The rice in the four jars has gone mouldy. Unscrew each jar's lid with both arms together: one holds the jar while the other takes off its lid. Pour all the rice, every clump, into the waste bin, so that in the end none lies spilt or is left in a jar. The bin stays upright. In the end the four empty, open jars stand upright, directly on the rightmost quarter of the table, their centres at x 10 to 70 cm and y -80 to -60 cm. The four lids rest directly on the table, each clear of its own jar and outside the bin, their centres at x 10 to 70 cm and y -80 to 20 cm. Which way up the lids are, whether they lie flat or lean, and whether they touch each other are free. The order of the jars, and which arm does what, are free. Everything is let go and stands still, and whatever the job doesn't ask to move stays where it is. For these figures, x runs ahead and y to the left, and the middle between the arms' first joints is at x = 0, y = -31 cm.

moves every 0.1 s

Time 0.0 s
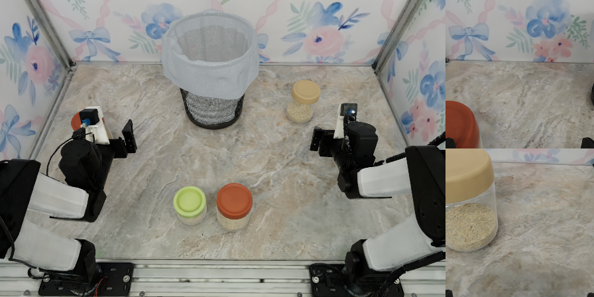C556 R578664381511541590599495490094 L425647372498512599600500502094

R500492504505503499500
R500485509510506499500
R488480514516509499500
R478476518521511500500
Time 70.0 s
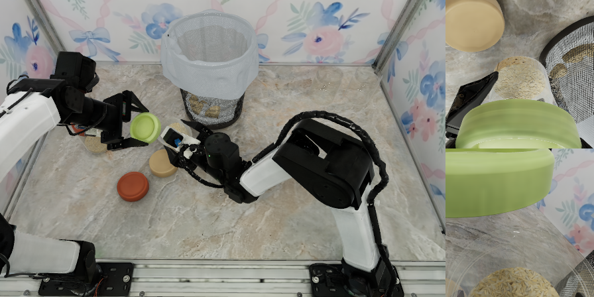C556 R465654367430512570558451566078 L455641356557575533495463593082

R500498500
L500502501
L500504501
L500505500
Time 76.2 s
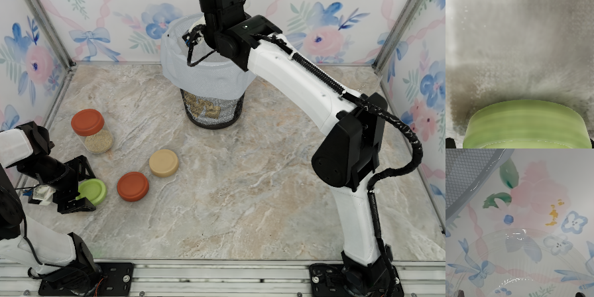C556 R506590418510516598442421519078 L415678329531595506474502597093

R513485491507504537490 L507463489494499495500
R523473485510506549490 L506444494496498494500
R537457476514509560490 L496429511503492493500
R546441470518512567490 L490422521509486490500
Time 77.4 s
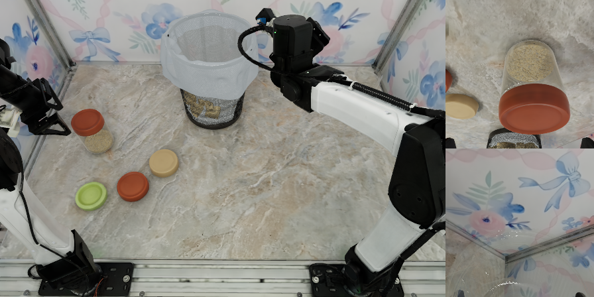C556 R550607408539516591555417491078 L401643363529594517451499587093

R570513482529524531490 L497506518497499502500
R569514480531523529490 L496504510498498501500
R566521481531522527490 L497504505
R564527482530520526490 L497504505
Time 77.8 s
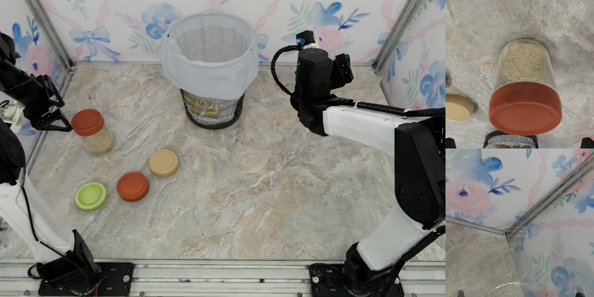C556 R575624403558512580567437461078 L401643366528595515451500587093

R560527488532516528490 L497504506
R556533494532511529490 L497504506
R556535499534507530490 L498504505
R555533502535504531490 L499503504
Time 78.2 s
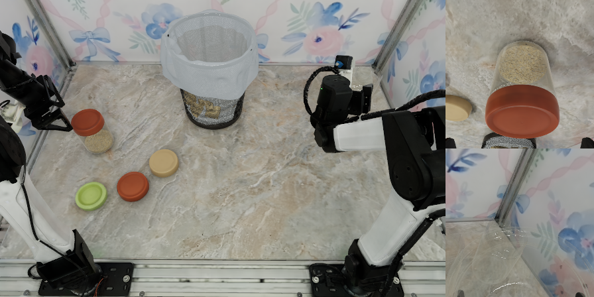C556 R595641400568512573571465439078 L401644367528595514450501587093

R556531502536504529490 L499501503
R556531501535504526490 L499500503
R542536498527503518490 L500500502
R528540496519502511490
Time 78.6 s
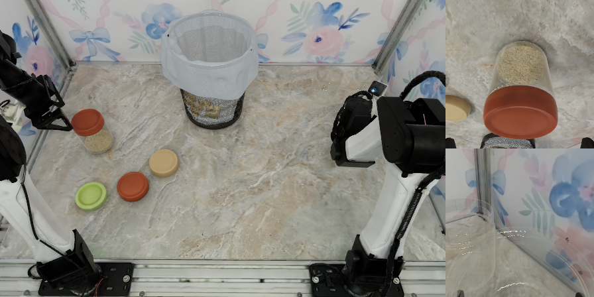C556 R615658399572513568569494428078 L400644367528595515450501586093

R511534497512500506490
R502527499508499502490
R499516500506500501490
R499511501505500501490
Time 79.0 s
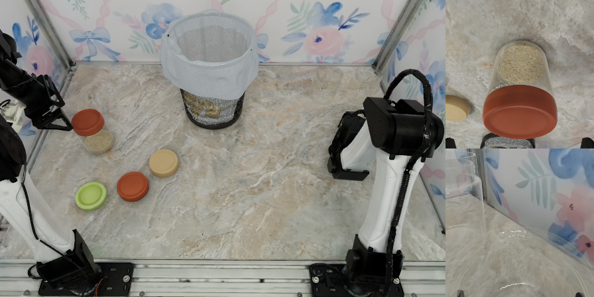C556 R616671398571514569570498428078 L400644368528595515450501587093

R500501502505500500490
R501500501503500500490
R500500501501501500516
R499499501499502499516
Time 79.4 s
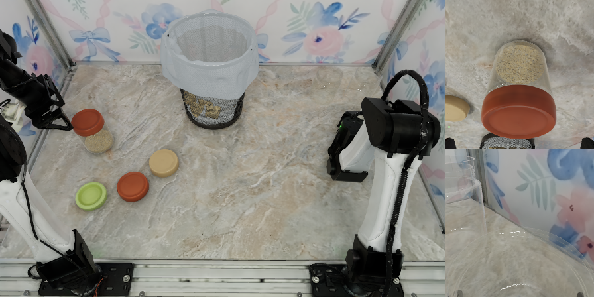C556 R616671398571512569570500428086 L400644368527595515450501587093

R499499501499502499514
hold
hold
hold
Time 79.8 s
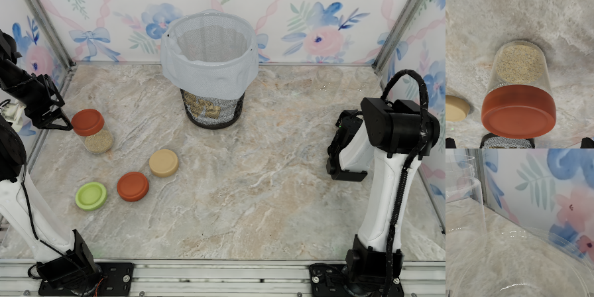C556 R616671399572513568569500428092 L400644368527595515450501587093

hold
hold
hold
hold
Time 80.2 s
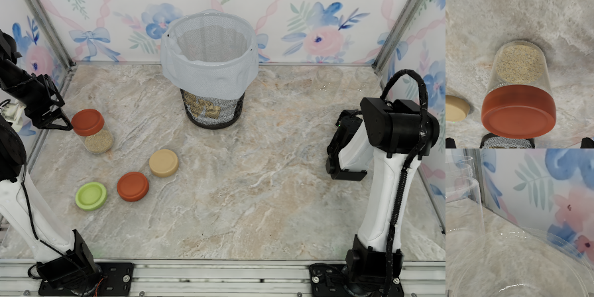C556 R616671398573512568568499427092 L400644368527595515450501587093

hold
R497496495499501500500 L498505504501500501500
R494492490 L497510509503500502500
R482483480498501498500 L498524510503500502500
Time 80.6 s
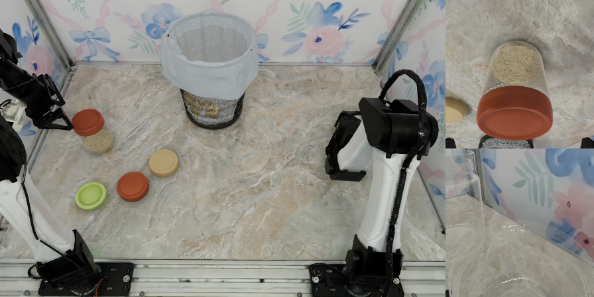C556 R615672397573514567568497427092 L400646369527595516450499587093

R473471471498500497500 L501535510502499501500
R460463466497496494500 L507532508500498500500
R452464464495493491500 L512522510500498500500
R444473462490487488500 L516511512
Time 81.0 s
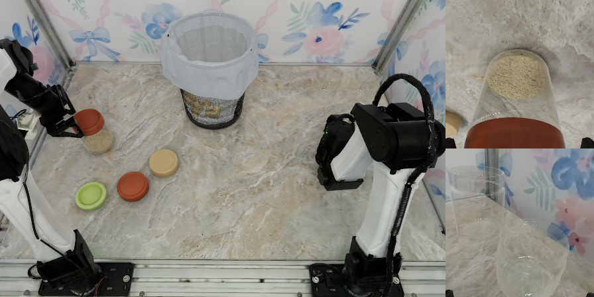C556 R600663387568513572573490433092 L403655370527595515450501587093

R438481462486483486500 L519505511500498500500
R432483467486476486500 L518503509499499500500
R428484474487472487500 L515502507
R427485478489468489500 L508502505
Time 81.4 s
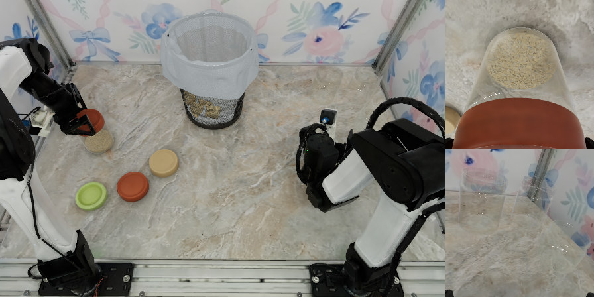C556 R575657377548514587586474457092 L410656373528595514451501587093

R424488480489465490500 L501500504
R423490479490463490500 L498500503
R422491477490462490500 L497500502
R422493475491462490500 L497499502
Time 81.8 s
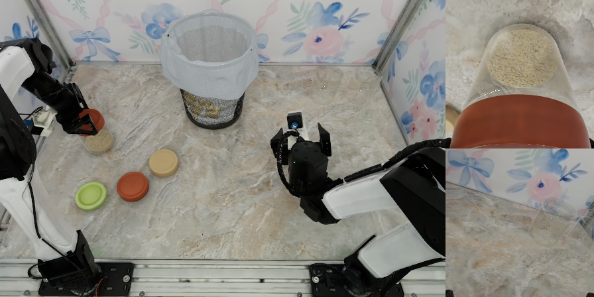C556 R548650371514517598593465493092 L410656373527595514450502587093

R422492475491463490500 L497499502
R420489476493463490500 L498499502
R419484476494463490500 L498499502
R420481474496464490500 L499499502501501500476
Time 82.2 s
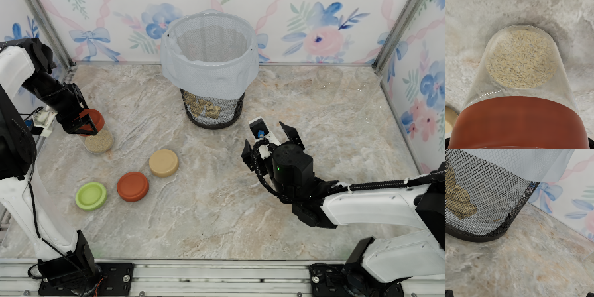C556 R522646363479523595586457529092 L410656373527595514450502587091

R421480471496464490500 L499498502501501500476
R422478468497465491500 L500499501501501500482
R424476466498466491500 L500499501501501500482
R432477467499469493500 L502492497499503499482
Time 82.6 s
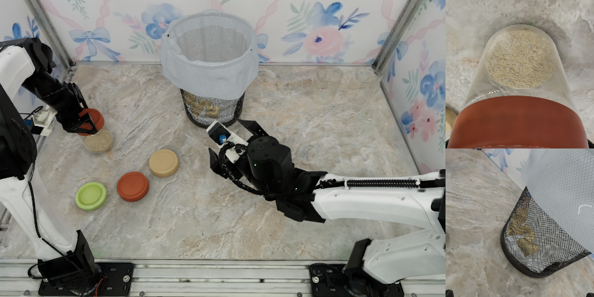C556 R496637353450526583567452556092 L410656374527595514450501587089

R438480470500472494500 L504486493498505499490
R456487478500480496500 L516475492502518499490
R469488485500487498500 L528468490505529500490
R483492491500492500500 L545468489510543500490
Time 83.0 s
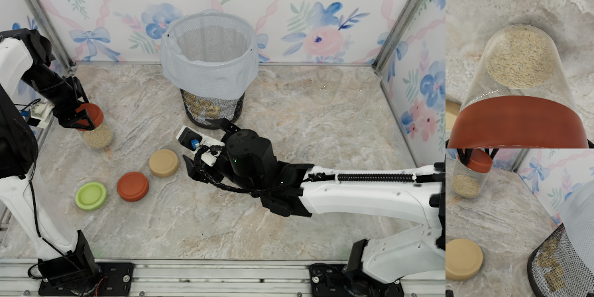C556 R483632346437528572554449567092 L412651374527595513464498593089

R491493495500495501500 L558468488514552499490
R495496497500497501500 L563468483517556498490
R496496497500497501500 L562464479519556497490
R496495498500497502500 L558462476520556497490
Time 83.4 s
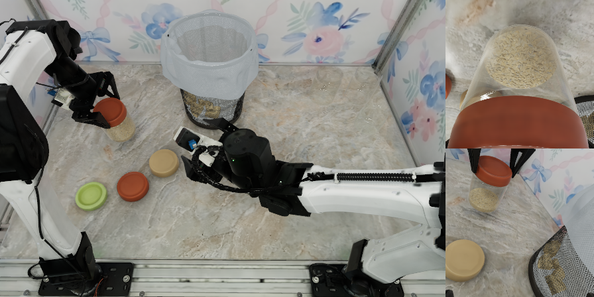C556 R482632346436528572553449567092 L427646373533594509510487599089

R496495498500497502500 L557465472520556497490
R496494498 L556468469520556496490
R497495500 L554470467520556495490
R498495500 L552470463520555494490
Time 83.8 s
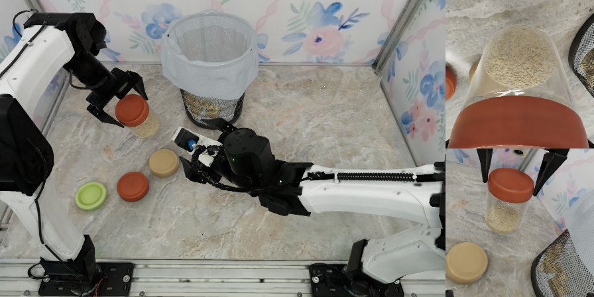C556 R481631345434528570552449569092 L446638367539592505564469570089

R500497500 L550472460520554494490
R500498501 L545474461518549494490
R500498501 L540476463516543493490
R500498501 L528480471512530494490
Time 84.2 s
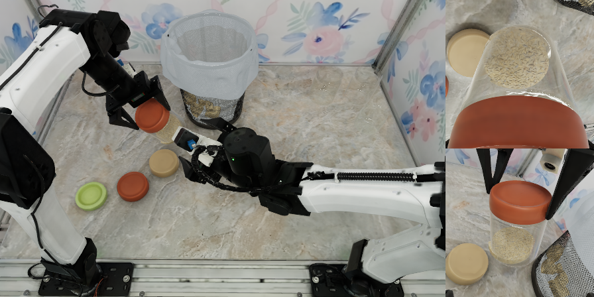C556 R481631345434528570552449569092 L459633359543590499587459528089

L519484477508520494490
R500498501 L510487484505511495490
L506489488503506496490
L505490490503504496490
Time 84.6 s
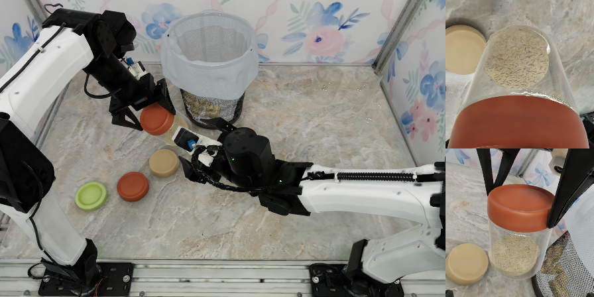C556 R481631345434528570552449569092 L461632357544590498589457517089

L505490490503503496490
L505490491503503496490
L505490491503503496490
L505490493503502496490
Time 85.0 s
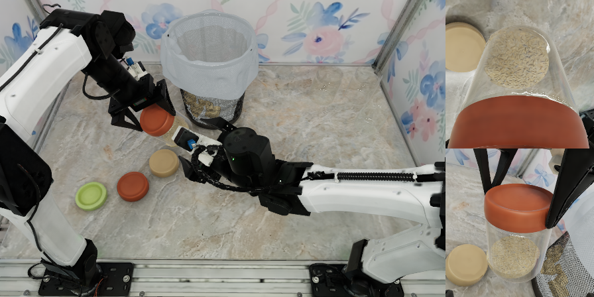C556 R481631345434528570552449569092 L462630355545589498588456515089

L504494496501501497490
L502498499
L501501501
L500502501
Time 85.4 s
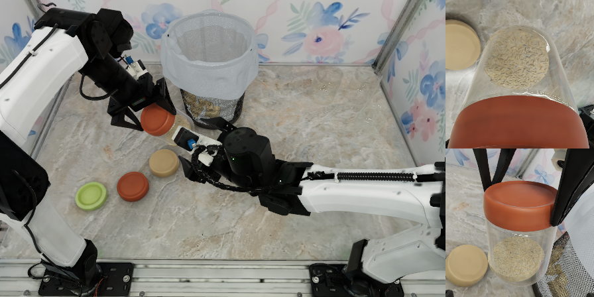C556 R481631345434527570552449569092 L463629354547588499587454514089

L500502501
L500503502
L500502501
L500502502
L500502501
L500502501
L500502501
R494498504501499502500 L500502502499499500490
R487496508502498504500 L500501502499498499490
R476501520502497504500 L500500501499497499490
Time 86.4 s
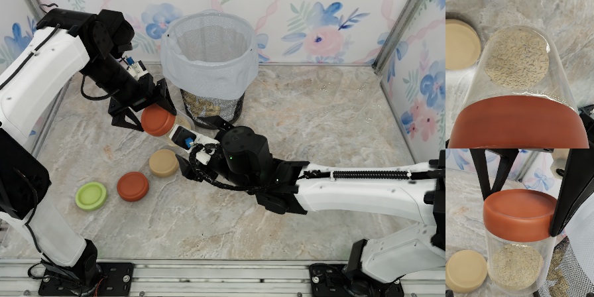C556 R478630346433525569552450569093 L463629354547588498587454515088

R471507530502498503500 L500499501499496498490
R474511530 L500499500499496498490
R479511524500499500500 L500500500499497499490
R483506518
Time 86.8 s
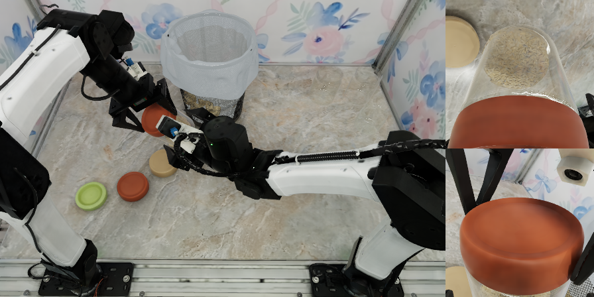C556 R470634355432525569552450569093 L463629354548588498587453518088

R483503517
R485505515
R487510514
R492509509
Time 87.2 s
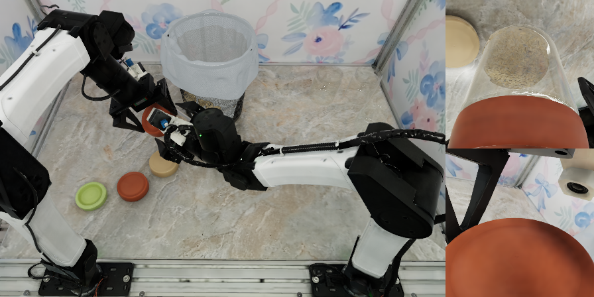C556 R464634360431524569552450569093 L463630354548588498587453518088

R497507505
R500505502 L500498500
R501504502 L500498500
R501504502 L500498500
R501505502 L500498500
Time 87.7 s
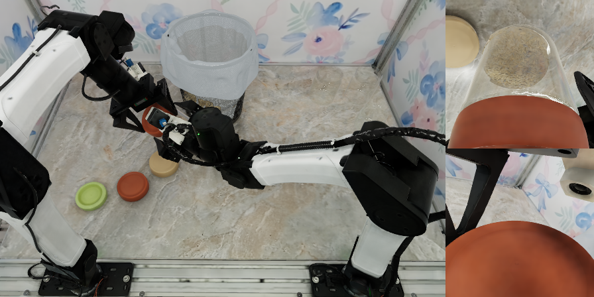C556 R464634360431524569552450569093 L463630354548588498586453519088

R501504501499501499474 L500498500
R500505501499501499474 L500498499
R501503501500501499484 L499498498
R501503501500501499484 L499498498
R501503501500501499484 L499498498
R501503501 L499498498
R501503501 L499498498
R501503501 L501497499496491497490
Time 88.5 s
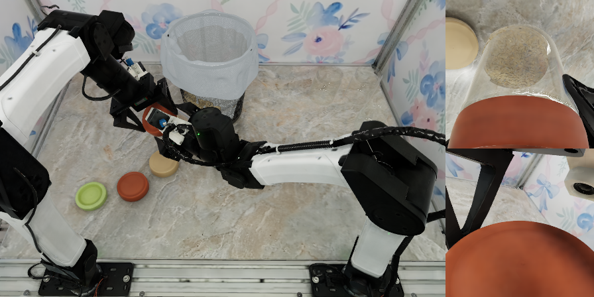C556 R463635360431524568552451570084 L464630355548588499586453519088

R501503501 L503496500491482493490
R501503500 L504496501485470489490
R502504500 L505495502480461485490
R502504500 L505495503477455483490
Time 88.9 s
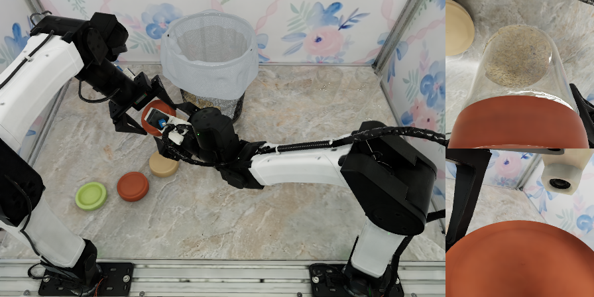C556 R463634360430523568551450570084 L464629354555583503573450547088

R502504501 L505494504476453482490
R503504501 L505494505475452482490
R503504502 L505494506475452482490
R503504502 L504494506476454482490
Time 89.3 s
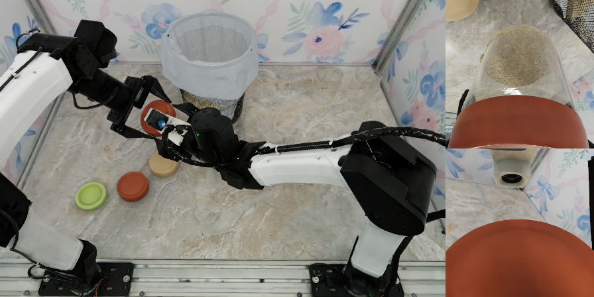C556 R463634360430523568551450570084 L465629353562577512541455579088

R503504502 L503494506477456483490
R503503502 L503495504480463485490
R503503502 L503496503483470487490
R499496499 L503500502487479490490
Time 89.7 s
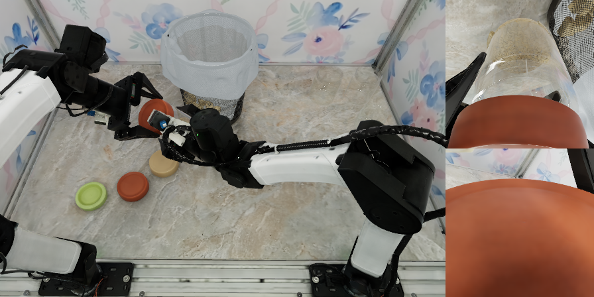C556 R465639362434528570551449569084 L466626352566571525498469595088

R495489496501498504490 L503505504489485494490
R494487494502497505490 L500503502492492497490
R494487495502497505490 L498500498495497499490
R495488496502497505490 L492495494497501500490
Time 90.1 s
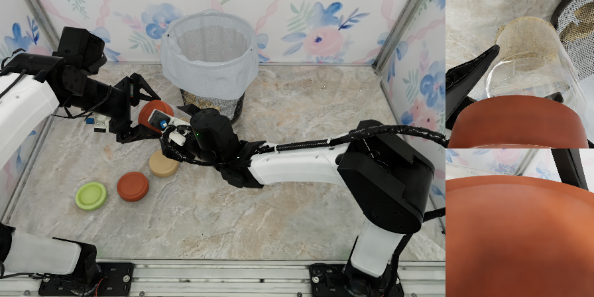C556 R465638362434528570552449569084 L466625351566571525490476597088

R496489497501498504490 L487489491499503500490
R497491497501498503490 L475490494
R499494497 L467495496502502500490
R502498499 L468498499501500499490
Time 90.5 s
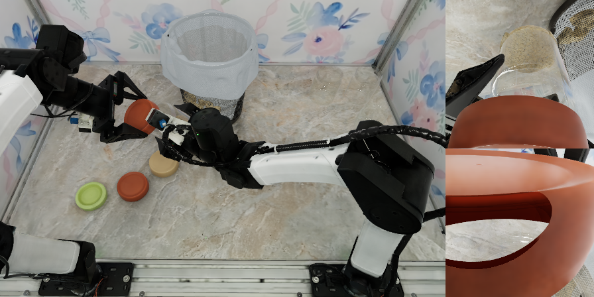C556 R464636361432525569552450569084 L458622350566570526488476596088

R502498500 L476500501501499500490
R502498500 L489501502
R502499499 L496500503
R502499499 L499500503
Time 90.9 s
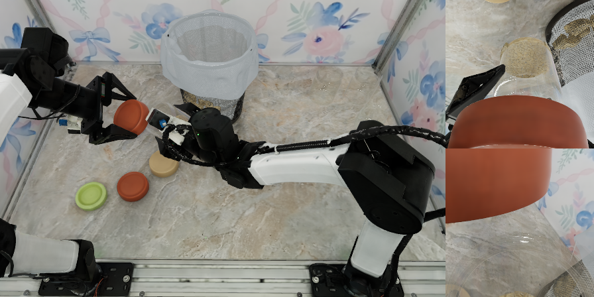C556 R464636361432524569552450569084 L454622349566570527487476596088

L499500503
L498500504
L498500504
L498501504
